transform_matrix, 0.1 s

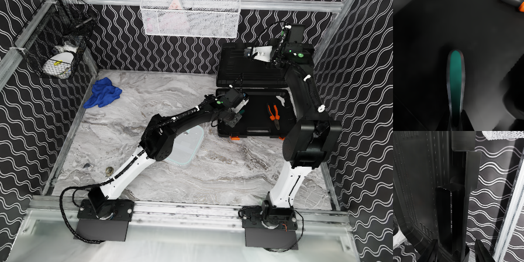R 556 -290 324, 87 4 -49, 48 3 87, 39. L 431 -187 46, 43 -41 -81, -70 -71 -1, 12. Camera -159 -36 855, 53 2 -85, 5 -100 1
right matrix: -0.045 0.485 0.873 0.556 0.999 0.025 0.038 -0.290 -0.004 0.874 -0.485 0.324; gripper: 0.039
left matrix: 0.570 -0.701 0.428 0.431 -0.572 -0.713 -0.406 -0.187 0.590 -0.013 -0.807 0.046; gripper: 0.012

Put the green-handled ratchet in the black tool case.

left matrix: 0.560 -0.696 0.449 0.429 -0.540 -0.718 -0.439 -0.199 0.628 0.003 -0.778 0.063; gripper: 0.000
